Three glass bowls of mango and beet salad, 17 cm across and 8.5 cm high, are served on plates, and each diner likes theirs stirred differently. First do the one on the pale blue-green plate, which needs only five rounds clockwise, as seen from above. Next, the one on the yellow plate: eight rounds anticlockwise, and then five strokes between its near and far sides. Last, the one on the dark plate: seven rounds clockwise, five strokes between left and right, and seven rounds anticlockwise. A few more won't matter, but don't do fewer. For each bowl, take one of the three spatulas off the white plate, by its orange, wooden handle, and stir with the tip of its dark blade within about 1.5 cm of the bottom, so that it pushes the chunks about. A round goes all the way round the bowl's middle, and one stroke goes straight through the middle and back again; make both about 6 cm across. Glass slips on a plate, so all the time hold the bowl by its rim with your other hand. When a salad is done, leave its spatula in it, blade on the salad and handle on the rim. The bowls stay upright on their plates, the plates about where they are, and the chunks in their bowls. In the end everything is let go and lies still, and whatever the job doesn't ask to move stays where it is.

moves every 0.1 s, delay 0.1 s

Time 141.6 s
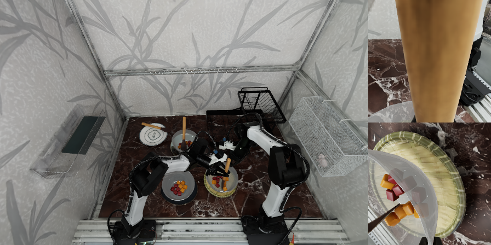C548 R554703350464588470566547559005 L547688331586515452455480413017

L499503502
L499503502
L499503502
L499503502
L499502501
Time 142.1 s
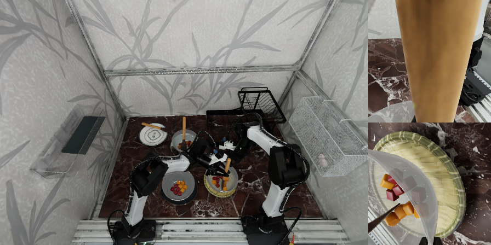C548 R554703350464588470566547559005 L547688331587515453456480413017

L498502501
L498502500
hold
hold
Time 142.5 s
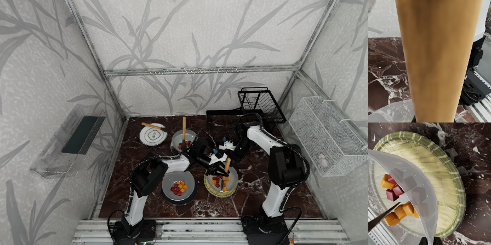C548 R554703350464588470566547559005 L547688331587516453456479412017

hold
L507501500504502497490
L515501500508504495490
L516501505516505490490
L513498509524505486490
L500494510527503484490
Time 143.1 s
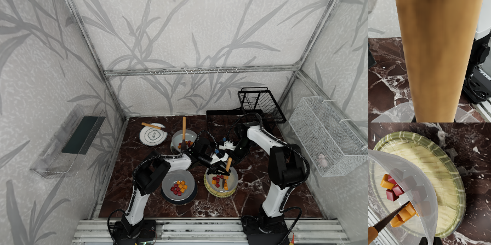C548 R554703350464588470566547559005 L549690334587516452454488412017

L490494513528501485490
L478496513522497489490
L468497515516494493490
L464497511504491499490
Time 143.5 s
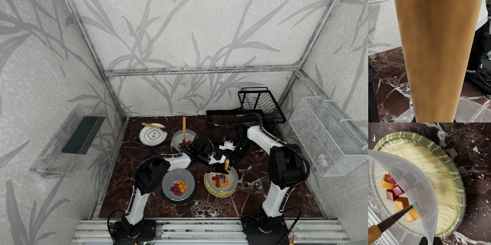C548 R554703350464588470566547559005 L545690336588515454453509412017

L467497506495490504490
L477497499486491508490
L486498493478493511490
L501498488475497512490
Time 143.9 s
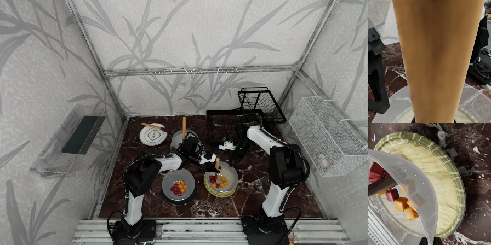C548 R554703349463588470566547559005 L537690337590516460460499409017

L512497485474499512490
L525496483481503509490
L535496482488507505490
L538498488500508499490
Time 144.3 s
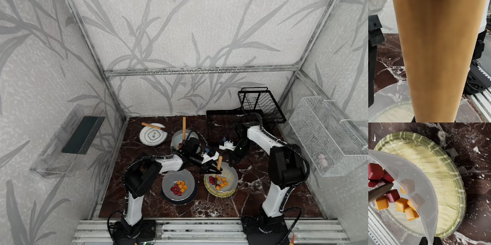C548 R554703349463588470565547559005 L542689333588517456460478411017

L535498494509508493490
L522498502518506489490
L514496507525505485490
L499495510528503484490
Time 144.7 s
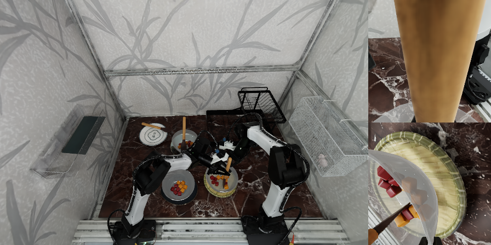C548 R554703349463588470565547559005 L549690333586516452454487412017

L489494515529500484490
L478495515522497488490
L468496516516493493490
L465496513506490499490
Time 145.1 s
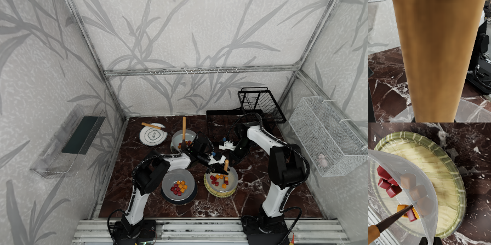C548 R554703349463588470565547559005 L544690335587515454452508412017

L467497508496490504490
L478497499486492508490
L487497492478494511490
L502497486475497512490
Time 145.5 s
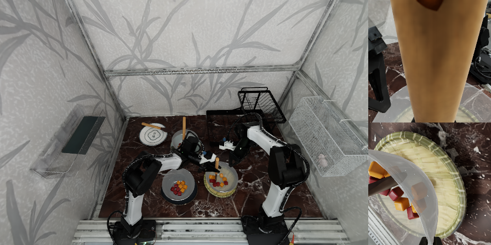C548 R554703349463588470565548559005 L536690337590516460460499408017

L513497483474500512490
L527496481482504508490
R501501501 L539495480489507504490
R501501501 L528497489500506499490
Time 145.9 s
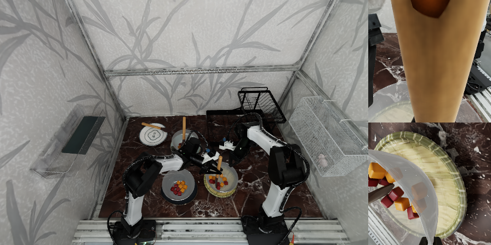C548 R554703349463588470565548559005 L542689333588517456460478411017

R501501501 L511498498508503495490
R501501501 L495499508520502489490
R501501501 L490498513530502484490
R501501501 L487497518532501483490
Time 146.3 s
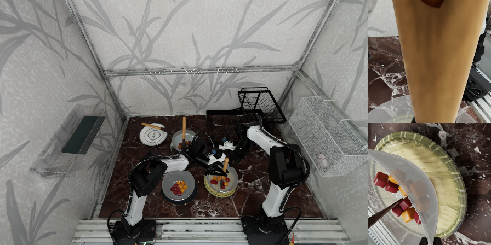C548 R554703349463588470565548559005 L545689333587517454456486411017

R501501501 L486496518531500485490
R501501501 L490495511519500490490
R501501501 L494495505509499495490
R501501501 L501496496493499503490
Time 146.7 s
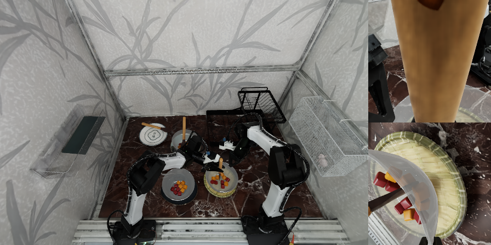C548 R554703349463588470565548559005 L541690338589516458456510411017

R501501501 L505496490482498508490
R501501501 L510496484474499512490
R501501501 L513497479469499515490
R501501501 L514496478476501512490
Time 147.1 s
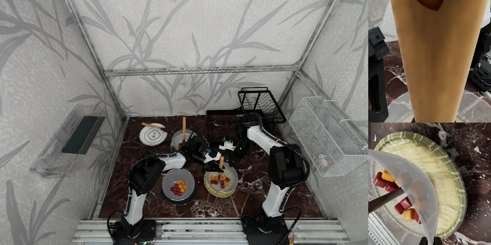C548 R554703349463588470565548559005 L543690336588516456458488410017

R501501501 L513496483484501508490
R501501501 L506495495499501499490
R501501501 L501496499510502494490
R501501501 L496496505522503488490
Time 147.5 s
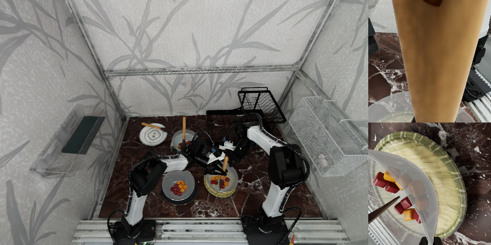C548 R554703349463588470565548559005 L545690333588517455459477412017

R501501501 L491496511532503483490
R501501501 L489495514533502483490
R501501501 L487494518531501484490
R501501501 L490495513519499490490
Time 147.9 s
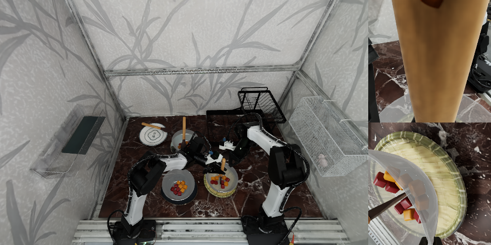C548 R554703349463588470565548559005 L543690336588517456455500410017

R501501501 L494495507509498495490
R501501501 L501496496494498503490
R501501501 L506496490482498508490
R501501501 L510496483474499512490
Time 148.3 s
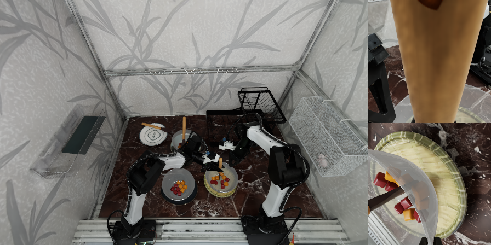C548 R554703349463588470565548559005 L541690338589516458457507410017

R501501501 L514496479469500515490
R501501501 L514496478476501511490
R501501501 L513496483484501508490
R501501501 L506495495500501499490
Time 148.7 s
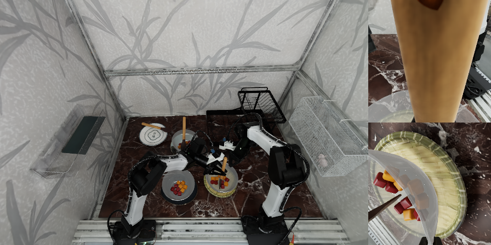C548 R554703349463588470565548559005 L544690333588517455459477412017

R501501501 L502496499510502494490
R501501501 L496496505522503488490
R501501501 L492496511532503483490
R501501501 L489495514533502483490
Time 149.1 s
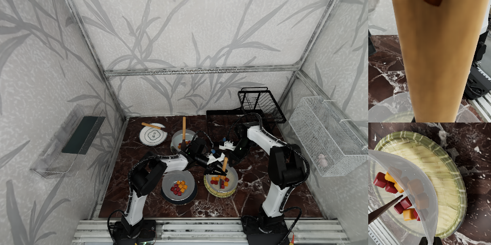C548 R554703349463588470565548559005 L544690334588517455457489411017

R501501501 L487494517531501484490
R501501501 L490495513520499490490
R501501501 L494495507509498495490
R501501501 L501495501495497503490
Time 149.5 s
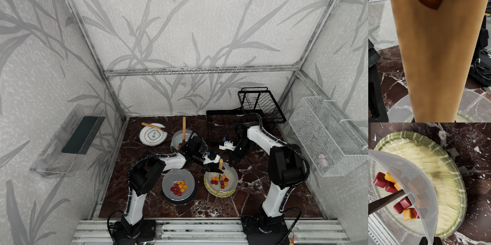C548 R554703349463588470565548559005 L541690336588515455454508412017

R501501501 L505496497484496508490
R501501501 L510496491481497510490
R501501501 L513496485481499510490
R501501501 L511496487488500506490
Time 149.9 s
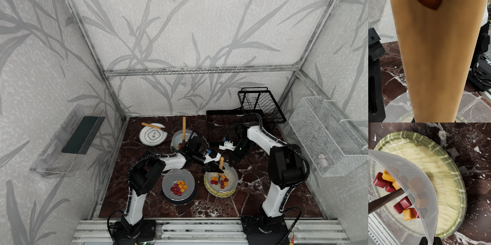C548 R554703349463588470565548559005 L543690335588516456457491410017

R501501501 L508495491494501503490
R501501501 L505494497
L504494499
R501501501 L504493500
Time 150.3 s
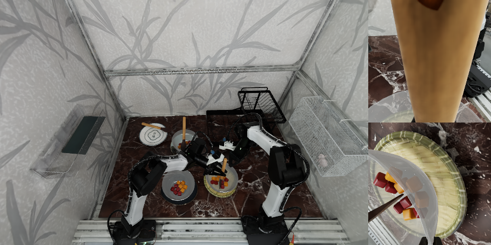C548 R554703349463588470565548559005 L544690333587517454457483411017

L504493501
R501501501 L503494501
R501501501 L503494501
R501501501 L502496500
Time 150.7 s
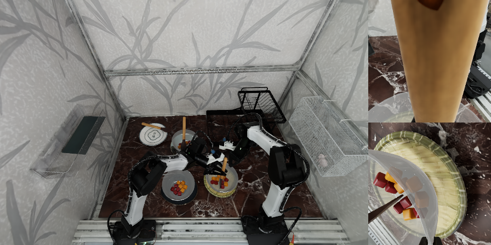C548 R554703349463588470565548559005 L544690333587517454457483411017

R501501501 L502497500
L501497499
L501498499
L501498499
R501501501
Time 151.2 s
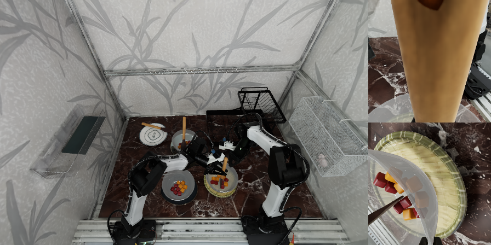C548 R554703349463588470565548559005 L545689333587517454457484411017

hold
R501501501
R501501501
hold
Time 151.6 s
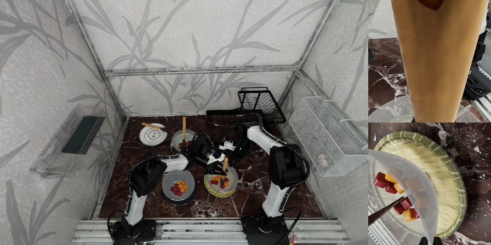C548 R554703349463588470565548559005 L545689333587516454456485411017

hold
R501501501
L499500496494499503490
L499501491488499506490
L497501495497500502490
L495502499507501497490
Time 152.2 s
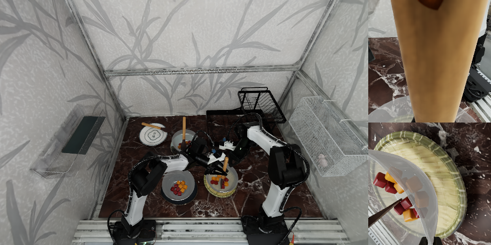C548 R554703349463588470565548559005 L545689332587516454457479412017

L490501509521501491490
L486501515529501487490
L483501518530500487490
L482499521528499488490
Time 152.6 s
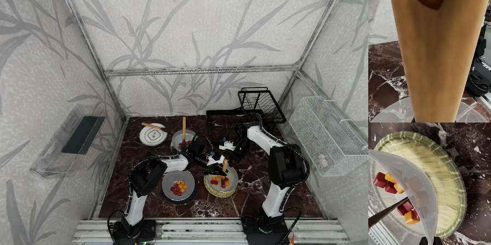C548 R554703349463588470565548559005 L544689334588517455454499411017

L486499514515499494490
L490498506504499500490
L497498496489499507490
L502498490478499513490
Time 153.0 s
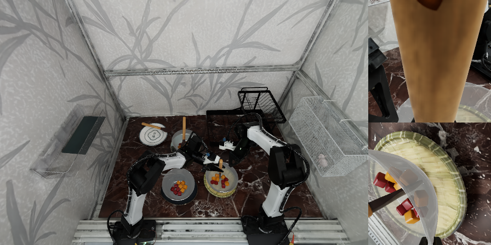C548 R554704349463588470565548559005 L542690338589517458456515412017

L508499484470499517490
L512499480466500519490
L511500481472501516490
L508502486479501512490
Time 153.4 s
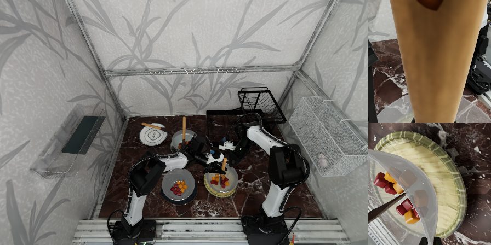C548 R554704349463588470565548559005 L545688333587518453455486412017

L501505496494501505490
L496507503506502499490
L490507511518502492490
L487506517527502487490
